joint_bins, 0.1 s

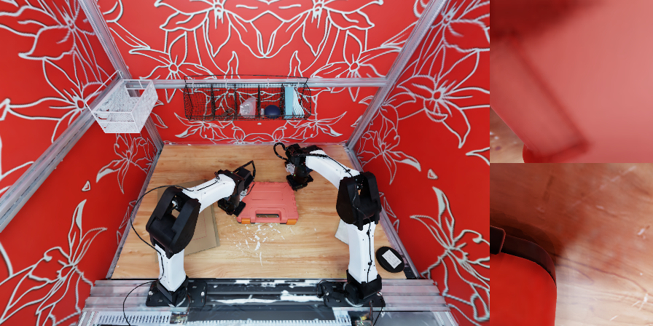R joints 20 128 106 -69 3 0, 406 -178 47, 0 -6 -100, 33 -94 6, 0. L joints -32 111 77 -59 -5 0, 292 129 36, 1 9 -100, -54 -84 -8, 0. Camera -59 63 787, 65 1 -76, 0 -100 -1

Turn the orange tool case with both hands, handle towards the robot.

124 128 130 126 128 124 0 131 123 123 128 127 131 0
